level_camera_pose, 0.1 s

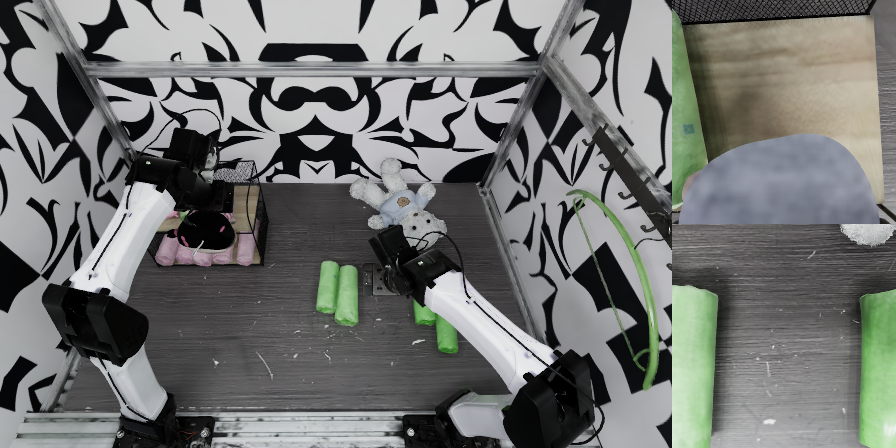R 138 736 418, 0 87 49, 100 -1 1, 86. L -278 640 566, -1 85 52, 100 2 -2, 74. Camera 899, 1 79 62, 100 -2 0
R534684354500587549600499501086 L431660391499585552600502498074

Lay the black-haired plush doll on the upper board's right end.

R534684354500587549600499501087 L431660400503583556600500496033
